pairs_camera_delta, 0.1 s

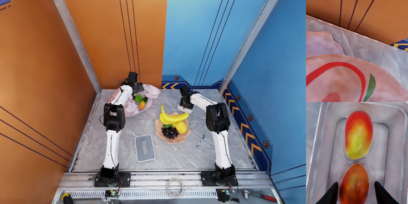R 276 27 1067, 20 23 95, 93 28 -26, 59. L -128 -96 1043, 9 2 100, 93 -35 -8, 80. Camera 876, 0 -65 -76

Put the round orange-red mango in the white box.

R: position x=-3 y=-15 z=-23 rotation rx=-0.1 ry=-0.2 rz=-0.1 grip=-1 | L: position x=+0 y=+0 z=+0 rotation rx=-0.1 ry=+0.0 rz=+0.0 grip=+1
